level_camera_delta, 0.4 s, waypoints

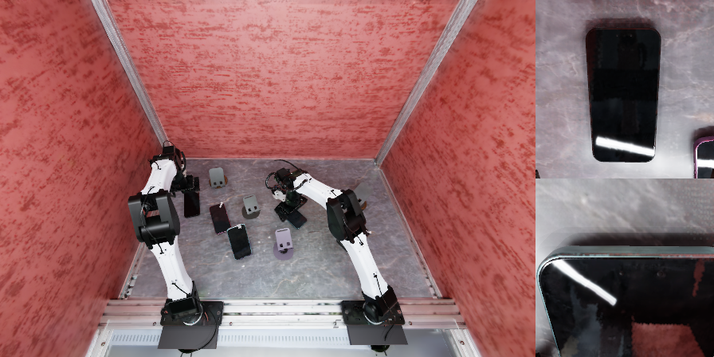R 110 864 512, 1 100 -2, 73 1 68, 95. L -350 766 553, -4 98 19, 97 0 23, 94. Camera 877, 1 77 64, 100 -1 0

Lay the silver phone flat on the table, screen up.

R490396486517507511501 L500500500500500500501
